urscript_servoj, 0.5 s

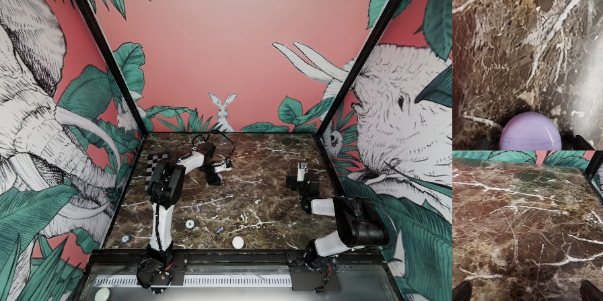R joints -1 88 21 38 4 -3, 375 -324 65, 88 -10 -47, -6 -99 10, 93. L joints -20 122 86 -42 17 52, 394 99 16, 7 -35 -93, -97 -25 2, 74. Camera -126 53 887, 63 -1 -77, 0 -100 0
servoj([-0.0240, 1.5276, 0.3691, 0.6637, 0.0743, -0.0572]) # right
rq_move(0) # right
servoj([-0.3506, 2.1277, 1.4989, -0.7351, 0.2943, 0.9064]) # left
rq_move(51) # left

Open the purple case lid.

servoj([-0.3485, 2.1299, 1.4925, -0.7149, 0.2969, 0.9092]) # left
rq_move(53) # left
